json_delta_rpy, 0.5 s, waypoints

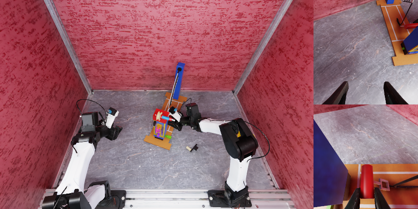R 407 -22 80, 30 81 -51, 93 -36 -1, 19. L 307 272 182, 66 -36 -66, -47 -88 0, 54. Camera -127 61 893, 64 -1 -77, 0 -100 1

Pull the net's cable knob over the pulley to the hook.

{"right": {"position": {"x": -23.1, "y": 8.0, "z": 202.3}, "rotation": {"roll": -0.6, "pitch": -1.2, "yaw": -0.6}, "grip": 0.00}, "left": {"position": {"x": 0.0, "y": 0.1, "z": -0.1}, "rotation": {"roll": 0.0, "pitch": 0.0, "yaw": -0.1}, "grip": 0.60}}
